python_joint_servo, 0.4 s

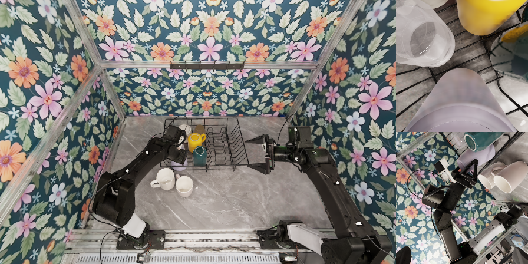R joints 4 66 68 -50 -61 80, 249 -141 311, 26 89 -38, -64 -14 -76, 95. L joints -22 91 70 -44 0 -1, 348 162 133, 38 -15 -91, -37 -93 0, 70. Camera -122 65 899, 63 -1 -77, 0 -100 0
right.servo_j([0.068, 1.143, 1.179, -0.875, -1.067, 1.395])
right.gripper.move(0.095)
left.servo_j([-0.379, 1.589, 1.215, -0.764, 0.003, -0.022])
left.gripper.move(0.070)

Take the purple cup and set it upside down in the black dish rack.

right.servo_j([0.068, 1.143, 1.179, -0.873, -1.067, 1.395])
right.gripper.move(0.096)
left.servo_j([-0.378, 1.594, 1.177, -0.674, 0.006, -0.030])
left.gripper.move(0.029)
